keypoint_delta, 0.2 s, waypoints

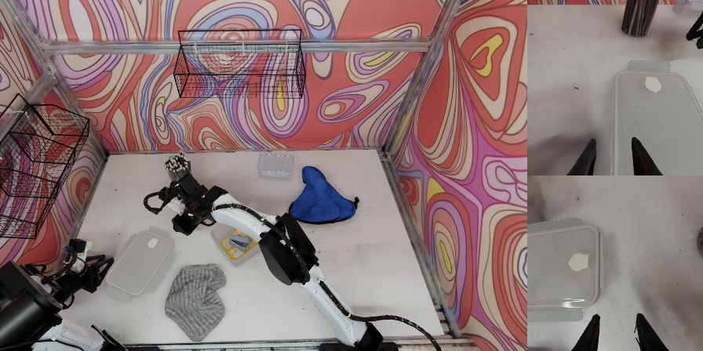R -270 831 482, -60 79 12, 42 18 89, 30. L -478 849 372, 39 47 79, 92 -12 -38, 30. Camera 905, -1 77 63, 100 1 0

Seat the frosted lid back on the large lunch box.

R467517518472467489465480478 L500501499497500502505499499
